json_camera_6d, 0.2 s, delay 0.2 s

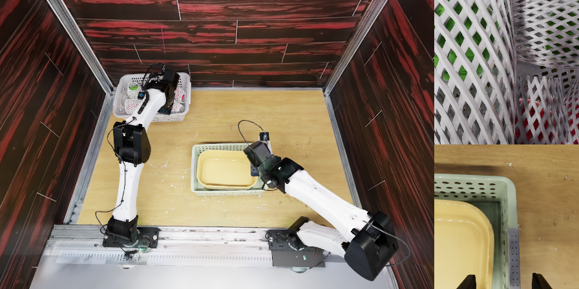R 170 63 841, 9 -14 99, 99 -4 -9, 39. L -248 -179 1057, -29 7 95, 21 -97 13, 1. Camera 916, -2 -49 -87
{"right": {"position": [0.170, 0.063, 0.841], "rotation": [-0.051, -0.990, -0.133, 0.995, -0.038, -0.094], "gripper": 0.039}, "left": {"position": [-0.248, -0.179, 1.057], "rotation": [-0.934, -0.236, -0.269, 0.207, -0.969, 0.134], "gripper": 0.001}}

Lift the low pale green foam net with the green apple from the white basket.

{"right": {"position": [0.170, 0.063, 0.841], "rotation": [-0.050, -0.990, -0.134, 0.995, -0.038, -0.094], "gripper": 0.040}, "left": {"position": [-0.251, -0.197, 1.034], "rotation": [-0.815, -0.321, -0.483, 0.304, -0.946, 0.116], "gripper": 0.000}}
